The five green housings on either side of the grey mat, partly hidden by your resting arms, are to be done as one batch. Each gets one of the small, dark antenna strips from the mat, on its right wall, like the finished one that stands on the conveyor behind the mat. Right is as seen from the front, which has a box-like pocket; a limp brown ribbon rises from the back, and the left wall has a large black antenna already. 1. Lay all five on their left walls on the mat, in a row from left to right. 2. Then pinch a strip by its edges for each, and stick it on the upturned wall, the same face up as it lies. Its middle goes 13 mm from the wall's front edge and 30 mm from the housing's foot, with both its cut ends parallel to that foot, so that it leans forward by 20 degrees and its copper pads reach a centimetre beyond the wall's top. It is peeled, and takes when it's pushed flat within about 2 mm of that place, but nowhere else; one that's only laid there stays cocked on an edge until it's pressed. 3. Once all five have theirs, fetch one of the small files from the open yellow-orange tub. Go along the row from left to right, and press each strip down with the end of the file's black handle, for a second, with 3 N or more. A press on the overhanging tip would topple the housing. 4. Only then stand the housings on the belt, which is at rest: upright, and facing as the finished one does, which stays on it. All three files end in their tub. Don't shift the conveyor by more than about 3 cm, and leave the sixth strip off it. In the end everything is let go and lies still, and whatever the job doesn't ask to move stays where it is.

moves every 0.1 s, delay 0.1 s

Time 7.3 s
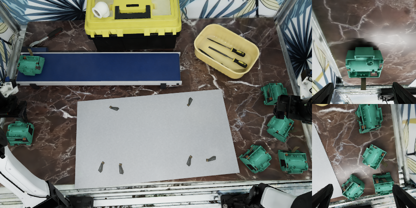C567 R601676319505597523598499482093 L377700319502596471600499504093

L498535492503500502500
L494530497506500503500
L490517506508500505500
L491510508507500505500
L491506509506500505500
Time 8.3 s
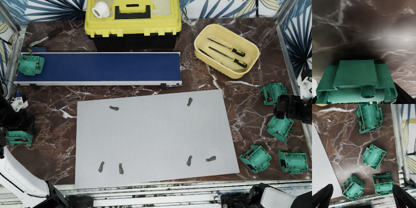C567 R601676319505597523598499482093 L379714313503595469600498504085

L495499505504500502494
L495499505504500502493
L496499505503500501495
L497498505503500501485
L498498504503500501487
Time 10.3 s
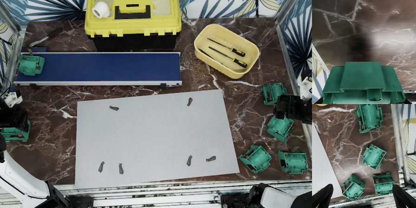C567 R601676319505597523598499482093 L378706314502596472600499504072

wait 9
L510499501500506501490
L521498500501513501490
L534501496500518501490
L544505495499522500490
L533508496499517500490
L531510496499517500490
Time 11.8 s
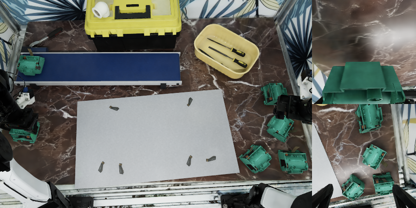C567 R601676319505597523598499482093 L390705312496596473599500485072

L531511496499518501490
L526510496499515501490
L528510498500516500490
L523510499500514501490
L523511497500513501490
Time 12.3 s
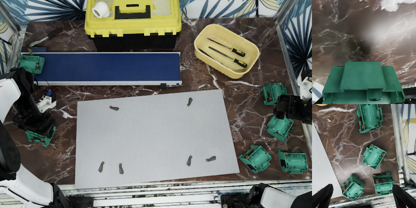C567 R601676319505597523598499482093 L400707311492596473595500469072

L520509498500511501490
L515511498500509500490
L510512498499507500490
L508513497499506500490
L508513497499505501490
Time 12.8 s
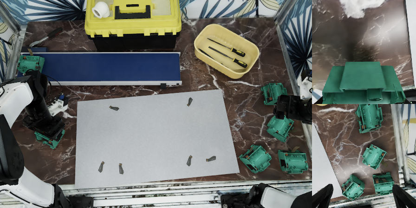C567 R601676319505597523598499482093 L406709311489596475591500458072

L508513497498505501490
L508513497498505501490
L507513497498505500490
L505512496498503500490
L503510496498503500490
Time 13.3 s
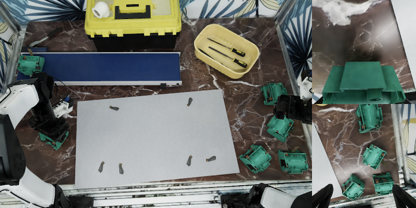C567 R601676319505597523598499482093 L409711310487596475589500454072

L503509497
L503508497498502500490
L503508496498502500490
L502508496498502500490
L502507496
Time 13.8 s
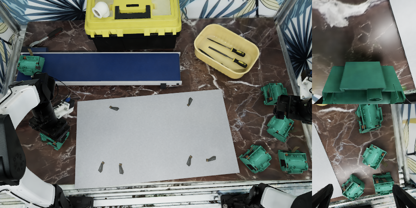C567 R601676319505597523598499482093 L409712310487596476589500454072

L501505498
L500504499
L500503499
L500502499
hold
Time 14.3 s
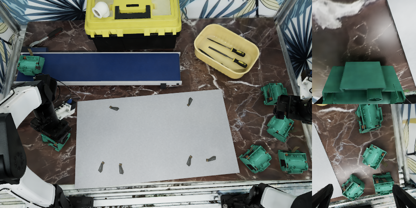C567 R601676319505597523598499482093 L409713310487596475588500452072

hold
L500503500
L500506500
L500506500
L500506500
L500506500
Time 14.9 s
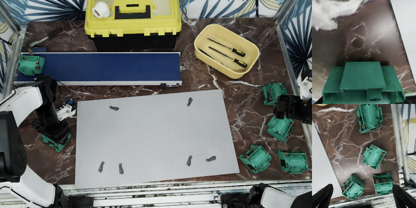C567 R601676319505597523598499482093 L409715309487596474588499452072

L500507500
L500508500
L500508500500499500522
L500508500500499500522
L500507500500499500516
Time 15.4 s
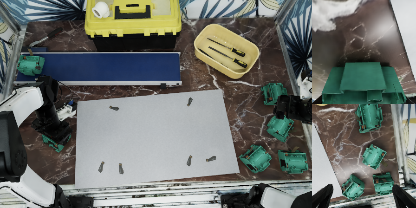C567 R601676319505597523598499482093 L410716309486595474588500452085

L500502502
L500501502
hold
hold
hold
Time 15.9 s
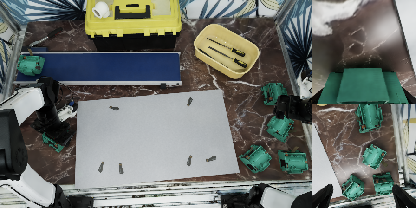C567 R601676319505597523598499482093 L410717309486595474588500452092

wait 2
L501492497498499499500
L502485496497499499500
L504476498497498500500
L505468502498497500500
L505465507500492501500
L505464508501488502500
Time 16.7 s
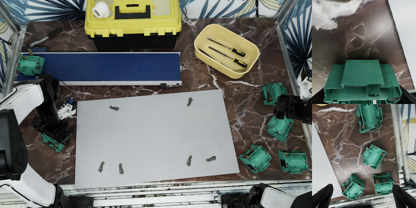C567 R601676319505597523598499482093 L410713310486595471589499454092

L503471505500482503500
L503478501499478503500
L503485498498475503500
L502490497496473503500
L502493497496472503500
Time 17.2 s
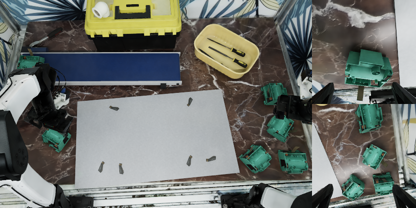C567 R601676319505597523598499482093 L410705314487595471596505474092

L501494498496472503500
L500493498496471504500
L499492499496471504500
L500492499496470504500
L500493498496470504500
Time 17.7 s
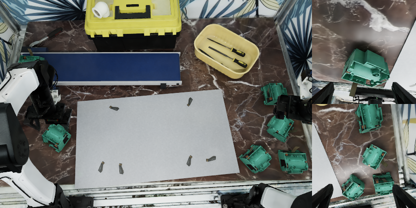C567 R601676319505597523598499482093 L410704315492593465599510505092

L500492498496470504500
L500493498496471504500
L500492499496471504500
L500493499496471504500
L499493499496470504500
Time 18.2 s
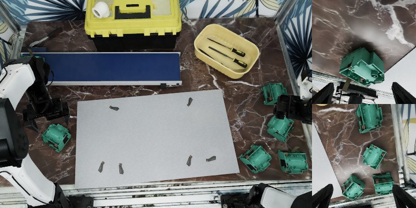C567 R601676319505597523598499482093 L410703316499593462591516538092

L499493498496470503500
L500492498496470503500
L500492499495471503500
L501492499495471504500
L500493499495471504500
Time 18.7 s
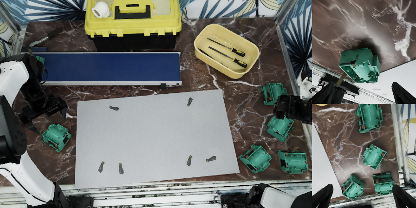C567 R601676319505597523598499482093 L410702318508592462570522568092

L499493498495473503500
L498493499496475503500
L499494498496482501500
L500494497496489500500
L501495496497494499500
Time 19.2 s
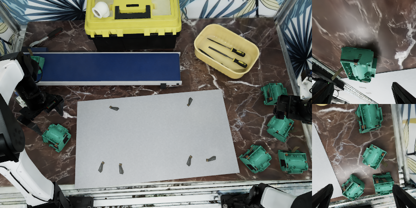C567 R601676319505597523598499482093 L409702319513592463551526582092

L501495496497496499500
L500495496497497499500
L500495496497498499500
L500495496498498499500
L500497497
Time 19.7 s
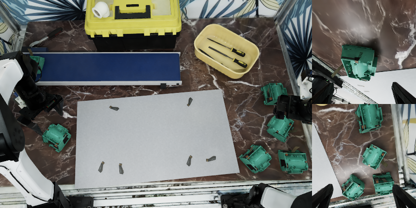C567 R601676319505597523598499482093 L409701318515591462548527584092

L500498498
hold
hold
hold
hold
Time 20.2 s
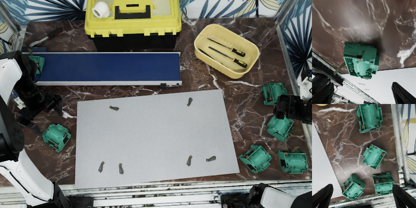C567 R601676319505597523598499482093 L409700317516591461547527584092

L501515498502500501500
L502529496503500501500
L503537491
L504536492503500501500
L502524500505500501500
L501517503505501501495
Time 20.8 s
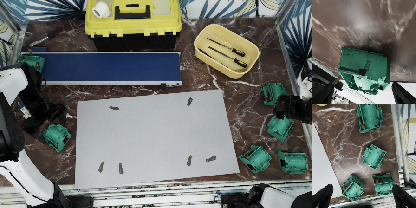C567 R601676319505597523598499482093 L411710312517589458547530583092

L501514503504501501495
L501512500503501501491
L502510499502501501494
L501507501502501501493
L501506502
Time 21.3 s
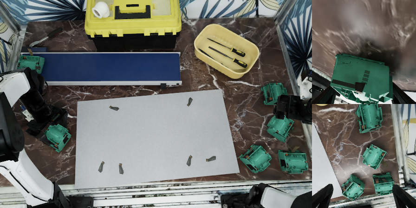C567 R601676319505597523598499482093 L411713311517590460546529584081

L501505502502501501493
L501505501502501501495
L501505501502501501493
L501505500
L500504499501501501493
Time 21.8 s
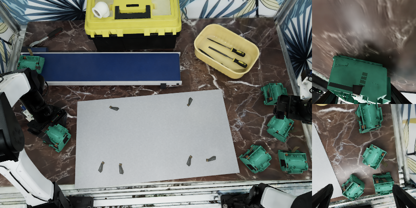C567 R601676319505597523598499482093 L411714312517591462546527584071

L499502498
L499501499500501501487
L499501499500501501487
L499501499500501501488
hold
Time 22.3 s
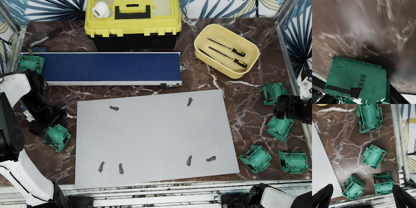C567 R601676319505597523598499482093 L411714312517591462546527584070

hold
L499485499
L499470499
L499470499
L499473501
L500482500
L501487498
L501488499
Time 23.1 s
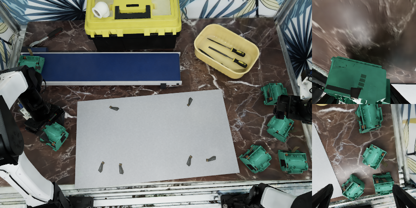C567 R601676319505597523598499482093 L411709312516591462546527584070

L501489500
L501490501
L501493501
L501496500
L501498500
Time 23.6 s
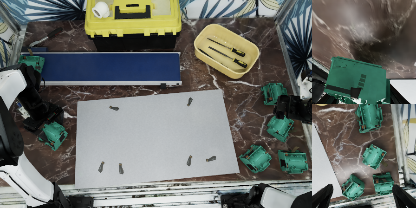C567 R601676319505597523598499482093 L411707312516591461546528584070

hold
hold
hold
L503495504507505499490
L505490507513511498490
L508489507518516497490
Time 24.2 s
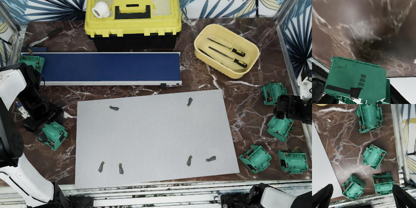C567 R601676319505597523598499482093 L411705312515592463548526584070

L509492506520518496490
L510498506520519496490
L510501508520520496490
L511502510521521496490
L510502512523521496490
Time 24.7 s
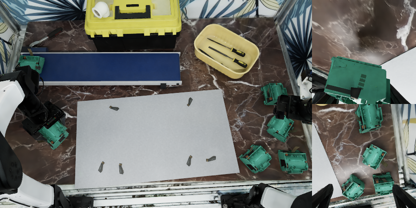C567 R601676319505597523598499482093 L415700311511598481566507575070

L510502513523521496490
L511502515524521496490
L511502517524521496490
L512502517525521496490
L512501517525521496490
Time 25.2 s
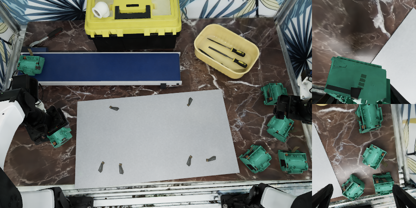C567 R601676319505597523598499482093 L419699311513599501582489556070

L512501518526521496490
L512500519526522496490
L512500519526522496490
L512499520527522496490
L512497520528522496490
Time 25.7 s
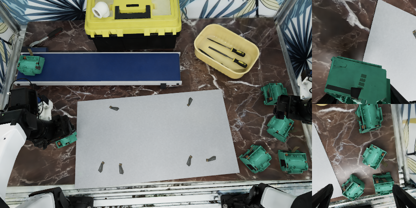C567 R601676319505597523598499482093 L424699310521595522593474527070

L511496520528521496490
L512495521529522496490
L512494521529522495490
L512493520530522495490
L512491520531522496490
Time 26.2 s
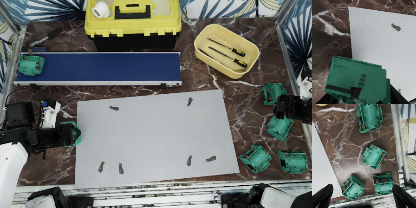C567 R601676319505597523598499482093 L428700310531588536594466501070

L513490519531523496490
L513489519532523497490
L512489519532523497490
L512489518533523497490
L512489517533523497490
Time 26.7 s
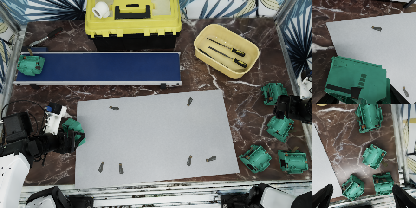C567 R601676319505597523598499482093 L432700311546574549589466469070

L513489516533524497490
L513490515533524497490
L513491513533523497490
L512492512534523497490
L512492510534523497490
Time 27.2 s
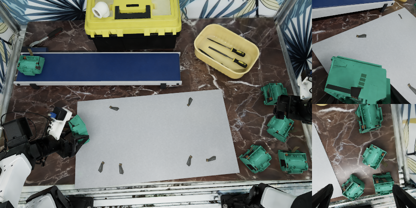C567 R601676319505597523598499482093 L436701312559560553578473443070

L511493510534523497490
L511496509532521496490
L510499508529519496490
L507496507524513496490
L504496506520509497490
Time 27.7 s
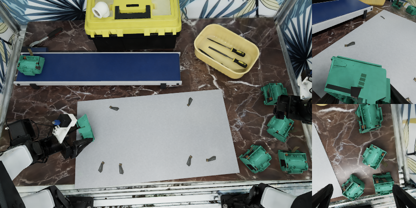C567 R601676319505597523598499482093 L440704313574546549561485422070

L503495506518507497490
L503499504514505496490
L503501503512505496490
L502501502511504496490
L503502502511504496490
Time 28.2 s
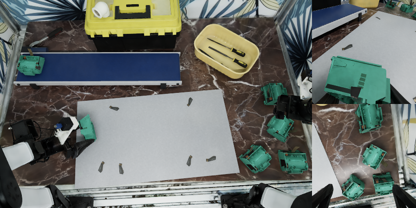C567 R601676319505597523598499482093 L441706313577542548556492417070

L502500503510503496490
L501497503509502496490
L501497502508502497490
L501496501507501497490
L501496501506501497490
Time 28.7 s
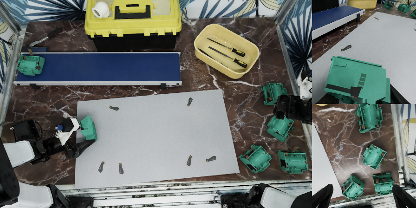C567 R601676319505597523598499482093 L442708314578539548554495416070

L501496501506501496490
L501496501505501497490
L500497501505501497490
L500497502504500499490
L500498501
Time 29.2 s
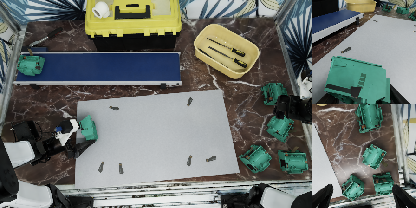C567 R601676319505597523598499482093 L442707314580535549553497415070

hold
L500501501
L499504502
L499507501
L500509500
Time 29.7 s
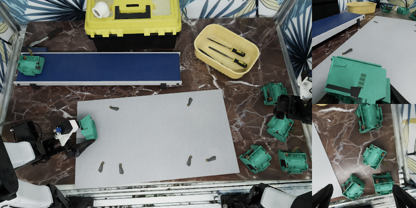C567 R601676319505597523598499482093 L442707314580534550553500415070

L500509499
L500508499
L500507499498500500524
L500507498497500501524
L500506498497500501518
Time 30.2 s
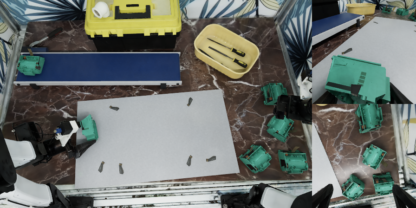C567 R601676319505597523598499482093 L442708314581532550553500415083

L499505499497500502500
L499505500498499502500
L499505499497499502500
L499505500497499502500
L499505499497499502500
L499504500
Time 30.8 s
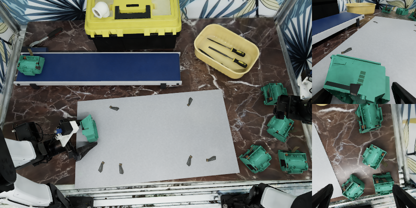C567 R601676319505597523598499482093 L442709314581532550553500415092

L500503499
L500502499
hold
hold
hold
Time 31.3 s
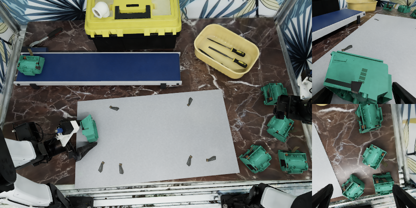C567 R601676319505597523598499482093 L441710314579535550554499416092

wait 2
R495507491498506505500 L499497491500502499500
R491514482497513509500 L497495481498504499500
R487522473495519513500 L489490482499503499500
R484524469495522515500 L482485487
R483523469495522516500 L479485491499499499500
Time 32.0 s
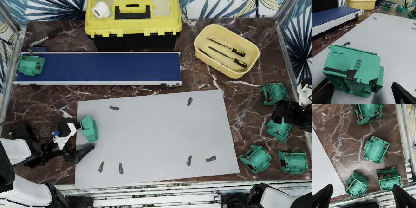C567 R600682313501598518595505470093 L439709311580536549553496415092

R483523470495521516500 L479488492495496499500
R483522471495520516500 L482490494489492500500
R482522471495520515500 L482490498486488502500
R482522470495520515500 L480486504485485505500
R482522470495520515500 L478486508484481506500
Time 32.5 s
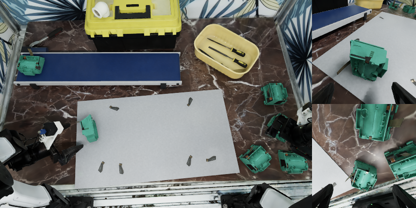C567 R595692300488599511582517446093 L430704311573541554561494421092

R483522471495520515500 L478489509481479506500
R482522471495520515500 L476491510480477506500
R486514481497513511500 L474491511481476507500
R490506492499507507500 L472490513482476508500
R494500500501503504500 L471487516483476509500
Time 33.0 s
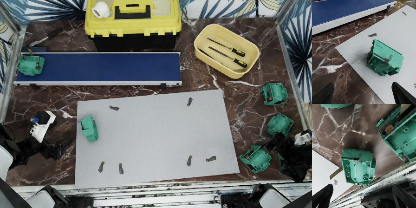C567 R591700289475597508564523426093 L422699313554559560580487441092

R495499501501502503500 L470486516483476509500
R495499500 L471486514483475509500
R495499500 L470485513484475510500
R496500499 L471484512485476510500
R496500499 L471482513486477511500
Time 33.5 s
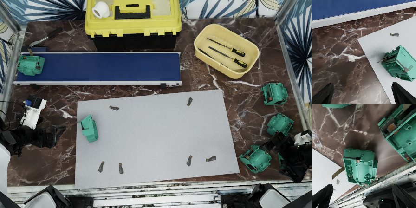C567 R591700290474596510562525426093 L413694318532576557593486466092

R497500498 L472482513487478510500
R498500498 L475485512488480509500
R499500498 L478489510489483508500
L482491508491486507500
L484492508494489506500
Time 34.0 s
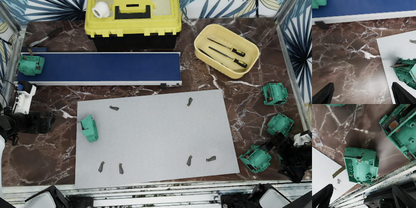C567 R590700289473596510562525425093 L406688322512587548599492489092

L486492508496491506500
L487491509497492505500
L488490510498493505500
L488489511498493505500
L490491510499495505500
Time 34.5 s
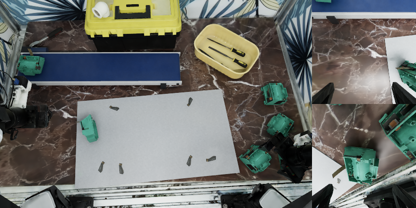C567 R590700289473596510561525425093 L402687323504590543600496499092

L492492508500497504500
L494494507501498503500
L495494507502499503500
L495494508502499503500
L495493508502499503500
